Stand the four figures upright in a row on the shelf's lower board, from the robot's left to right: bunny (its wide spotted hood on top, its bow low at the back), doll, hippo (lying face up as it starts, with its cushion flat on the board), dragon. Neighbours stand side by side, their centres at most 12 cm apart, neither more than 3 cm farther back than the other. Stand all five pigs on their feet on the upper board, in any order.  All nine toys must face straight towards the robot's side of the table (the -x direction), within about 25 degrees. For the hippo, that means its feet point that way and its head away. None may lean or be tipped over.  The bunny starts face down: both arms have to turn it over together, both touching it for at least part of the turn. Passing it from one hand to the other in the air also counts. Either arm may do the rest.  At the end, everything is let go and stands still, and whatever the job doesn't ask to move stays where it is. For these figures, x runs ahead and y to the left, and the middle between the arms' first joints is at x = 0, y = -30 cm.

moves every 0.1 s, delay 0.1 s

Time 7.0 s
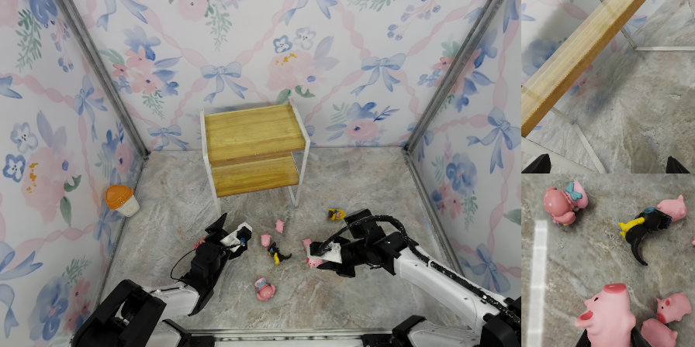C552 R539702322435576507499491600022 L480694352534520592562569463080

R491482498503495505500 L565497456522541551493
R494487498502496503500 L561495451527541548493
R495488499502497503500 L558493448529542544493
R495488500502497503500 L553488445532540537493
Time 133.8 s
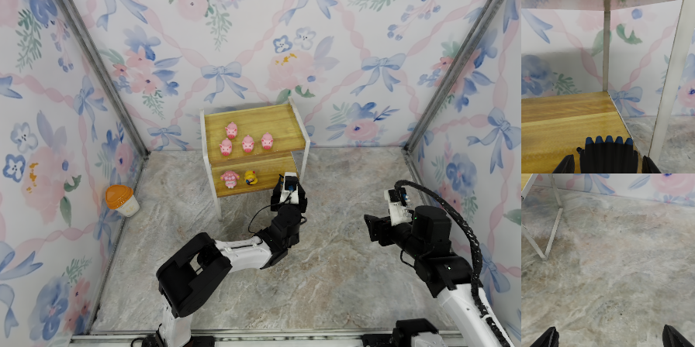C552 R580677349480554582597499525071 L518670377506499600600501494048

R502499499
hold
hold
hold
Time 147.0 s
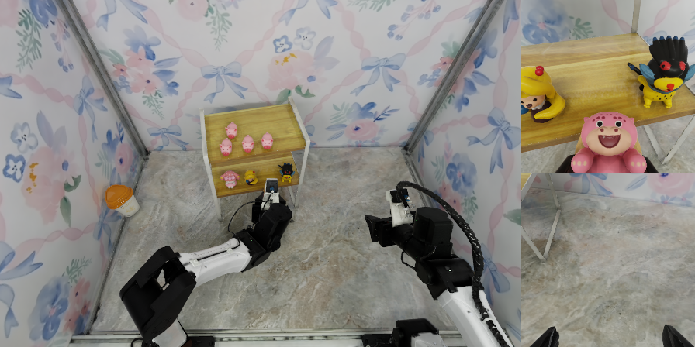C552 R581677349480553582597499524071 L505681371503529596600505495046

L497486511505495496500
L496486508504496496500
L496486507504496497500
L496486507504496497500
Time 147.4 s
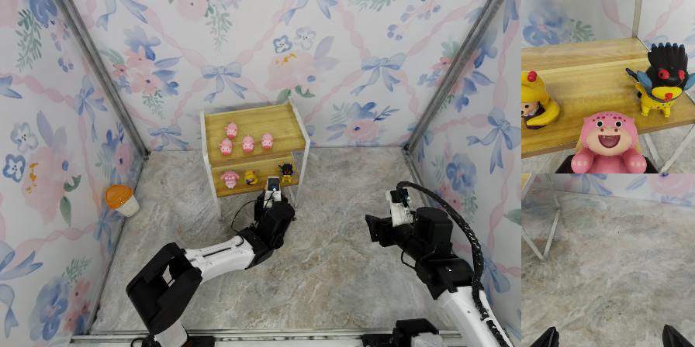C552 R581677349480553582597499524071 L505681372502528596600504497046

L496487507504496497500
L496489506503497497500
L497493504502498498500
L499498502
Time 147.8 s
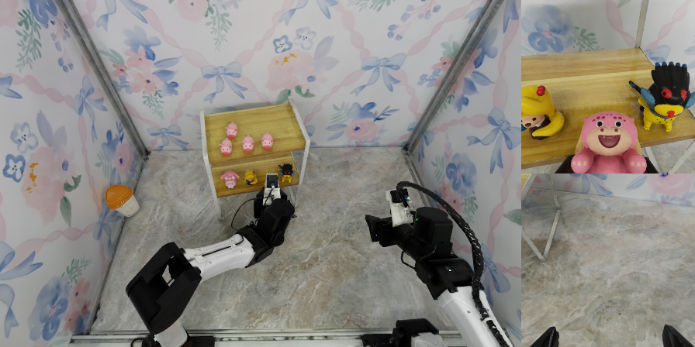C552 R581677349480553582597499524071 L505678374500525597600502500046

hold
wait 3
L500501503
L500502507
L499504516
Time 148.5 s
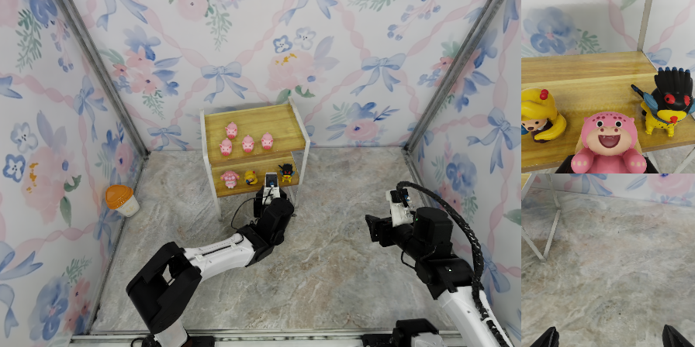C552 R581677349480553582597499524071 L504678375499525597600501501046

L499506523
L501507525
L503507523500503501500
L505505518500504501500
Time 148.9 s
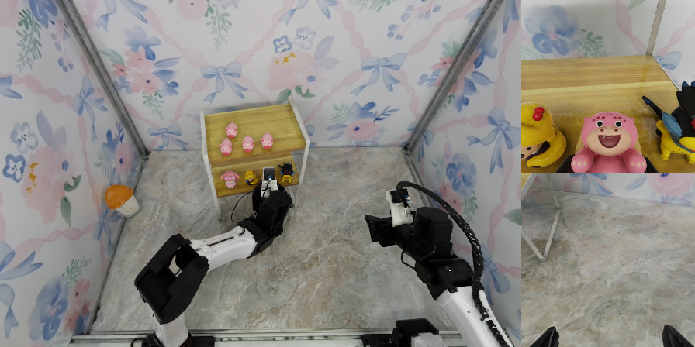C552 R581677349480553582597499524071 L503680382496525597600501504046

L506503515500504501500
L505502510501504501500
L505503507501504501500
L504505503500503501500
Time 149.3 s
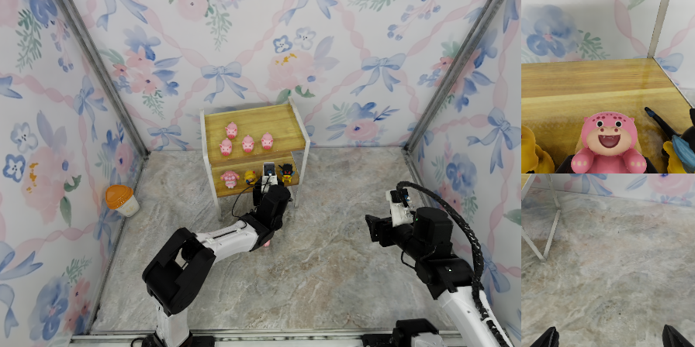C552 R581677349480553582597499524071 L503681387497524597600500503046

L504507501500503501500
L503506500499503502500
L503507500499503502500
L502507499498503502500
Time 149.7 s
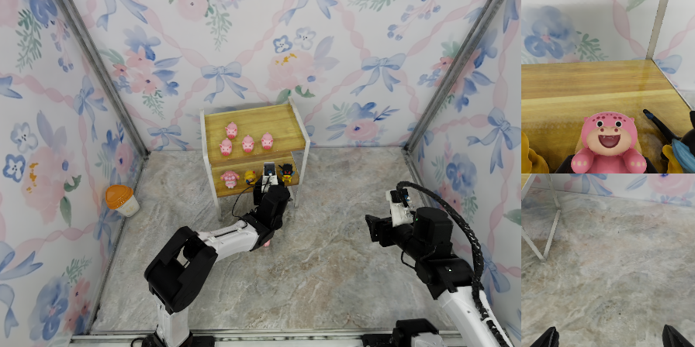C552 R581677349480553582597499524071 L503681387497523597600500503046

L502507499498503502500
L502507499498502502500
L501507499498502502500
L501507499498502502500
L501507499498502502500
L501507499
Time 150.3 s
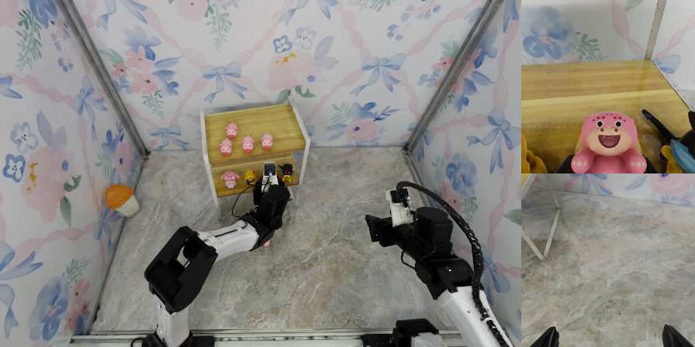C552 R581677349480553582597499524071 L504681388498523597600500502046

L500507498
L500507498
L500506498
L500506498
L500506498
L500506498
L500503498
L500501498
L500500499499500501514
